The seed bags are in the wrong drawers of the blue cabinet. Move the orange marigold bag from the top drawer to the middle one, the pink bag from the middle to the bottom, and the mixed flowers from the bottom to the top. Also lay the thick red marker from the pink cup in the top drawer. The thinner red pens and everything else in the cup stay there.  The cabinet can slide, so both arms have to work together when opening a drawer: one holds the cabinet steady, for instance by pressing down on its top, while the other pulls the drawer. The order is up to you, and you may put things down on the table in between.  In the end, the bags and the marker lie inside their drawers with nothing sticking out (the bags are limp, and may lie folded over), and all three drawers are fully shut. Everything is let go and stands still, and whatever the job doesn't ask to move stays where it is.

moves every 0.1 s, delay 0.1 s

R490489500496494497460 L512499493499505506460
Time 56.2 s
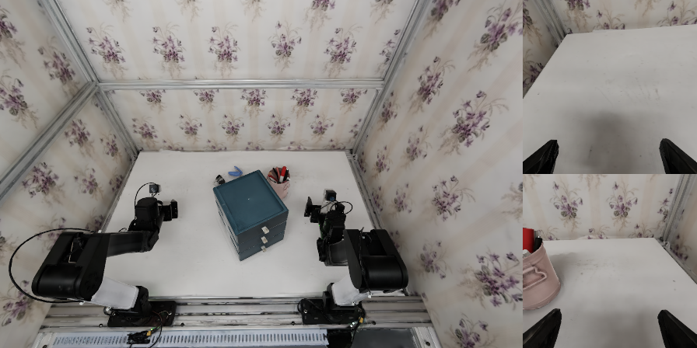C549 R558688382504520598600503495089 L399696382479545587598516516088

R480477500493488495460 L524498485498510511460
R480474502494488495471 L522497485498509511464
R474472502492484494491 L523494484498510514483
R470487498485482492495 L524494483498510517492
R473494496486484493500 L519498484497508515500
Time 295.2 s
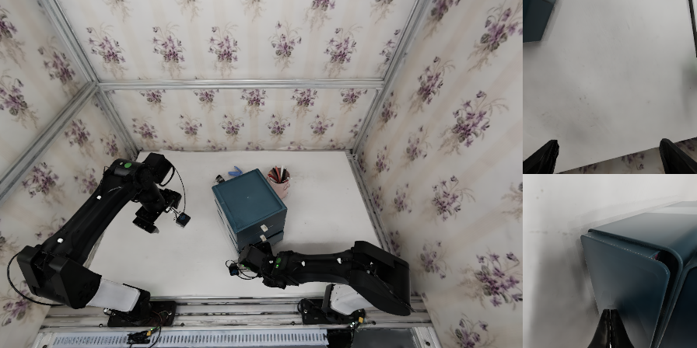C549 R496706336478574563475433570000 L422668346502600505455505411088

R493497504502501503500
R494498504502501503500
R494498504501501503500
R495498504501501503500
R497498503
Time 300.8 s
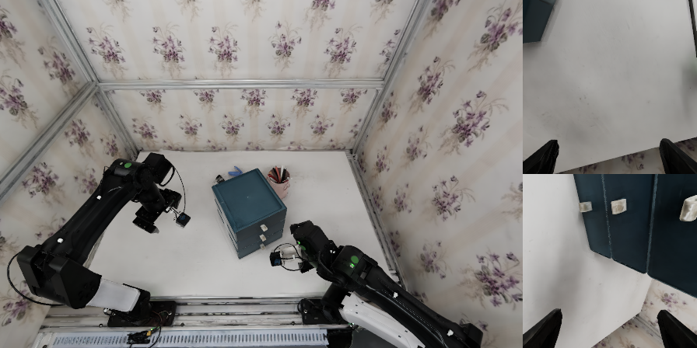C549 R527675333476573564478431569088 L422668346502600505455505411088

hold
hold
hold
hold
hold
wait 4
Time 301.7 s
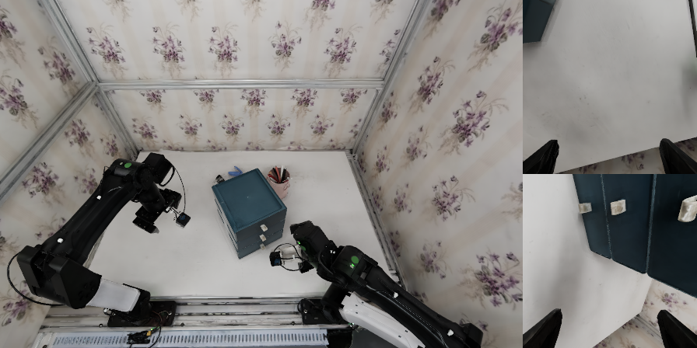C549 R527675332476573564478431569088 L422668346502600505455505411088

hold
hold
hold
hold
hold
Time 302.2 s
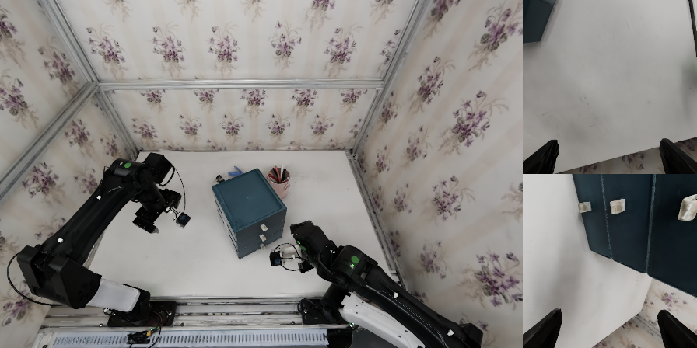C549 R527675333476573565479431569088 L422668346502600505455505411088

done
